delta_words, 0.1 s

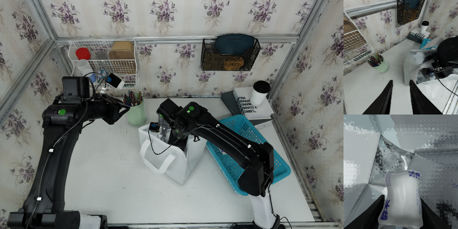R 21 691 463, -9 94 32, 23 -29 93, 59. L -172 517 485, 55 54 63, 76 -1 -65, 30. Camera 886, 0 76 65, 100 0 0

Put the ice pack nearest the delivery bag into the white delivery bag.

R right 1 down 46 near 1 tipnear 4 tipright 5 close 5 L right 0 tipaway 0 close 1
